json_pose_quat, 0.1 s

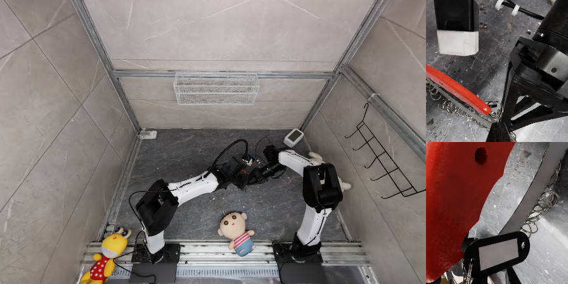R 293 -116 99, -25 74 -62, 29 -56 -78, 17. L 300 -87 145, 37 -57 -73, -68 -70 21, 2. Camera -96 75 905, 63 -1 -78, 0 -100 1
{"right": {"position": [0.293, -0.116, 0.099], "rotation": [0.431, -0.881, -0.190, 0.050], "gripper": 0.017}, "left": {"position": [0.300, -0.087, 0.145], "rotation": [0.223, 0.876, -0.313, 0.291], "gripper": 0.002}}

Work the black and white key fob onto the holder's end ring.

{"right": {"position": [0.302, -0.115, 0.116], "rotation": [0.445, -0.874, -0.194, 0.017]}, "left": {"position": [0.288, -0.072, 0.118], "rotation": [0.193, 0.893, -0.318, 0.251], "gripper": 0.000}}
